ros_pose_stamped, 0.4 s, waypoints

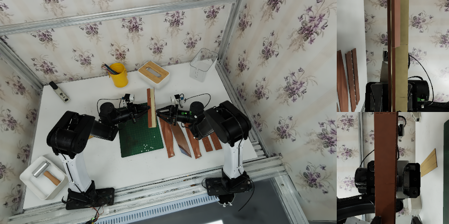R 333 -20 139, 25 97 -1, -2 0 -100, 25. L 363 32 141, 27 -96 -2, 3 -1 100, 4. Camera -96 -36 877, 50 -3 -86, -9 -100 -1
right_pose: {position: {x: 0.3331, y: -0.0200, z: 0.1392}, orientation: {x: -0.703, y: 0.094, z: -0.084, w: 0.699}}
right_gripper: {position: 0.0253}
left_pose: {position: {x: 0.3628, y: 0.0316, z: 0.1405}, orientation: {x: 0.706, y: 0.106, z: 0.084, w: 0.696}}
left_gripper: {position: 0.0044}

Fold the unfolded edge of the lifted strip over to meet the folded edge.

right_pose: {position: {x: 0.3334, y: -0.0061, z: 0.1307}, orientation: {x: -0.713, y: 0.111, z: -0.070, w: 0.689}}
right_gripper: {position: 0.0263}
left_pose: {position: {x: 0.3632, y: 0.0315, z: 0.1407}, orientation: {x: 0.705, y: 0.106, z: 0.086, w: 0.696}}
left_gripper: {position: 0.0000}
